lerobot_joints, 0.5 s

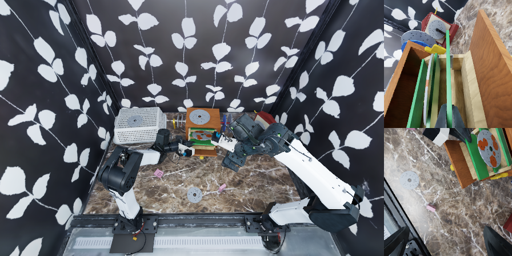R joints 45 78 96 -82 1 -20, 203 -101 295, 30 30 -91, 88 -45 14, 95. L joints -20 101 47 32 45 78, 367 42 137, 36 -89 -28, -56 4 -83, 5. Camera -122 56 856, 64 -1 -77, -1 -100 1
{"right_j1.pos": 44.7, "right_j2.pos": 78.4, "right_j3.pos": 96.1, "right_j4.pos": -82.0, "right_j5.pos": 0.6, "right_j6.pos": -20.1, "right_grip.pos": 99, "left_j1.pos": -20.3, "left_j2.pos": 101.4, "left_j3.pos": 46.9, "left_j4.pos": 31.5, "left_j5.pos": 45.1, "left_j6.pos": 78.3, "left_grip.pos": 6}

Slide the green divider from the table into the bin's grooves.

{"right_j1.pos": 44.7, "right_j2.pos": 78.4, "right_j3.pos": 96.1, "right_j4.pos": -82.0, "right_j5.pos": 0.6, "right_j6.pos": -20.1, "right_grip.pos": 100, "left_j1.pos": -20.0, "left_j2.pos": 102.2, "left_j3.pos": 47.7, "left_j4.pos": 30.3, "left_j5.pos": 46.0, "left_j6.pos": 78.7, "left_grip.pos": 0}
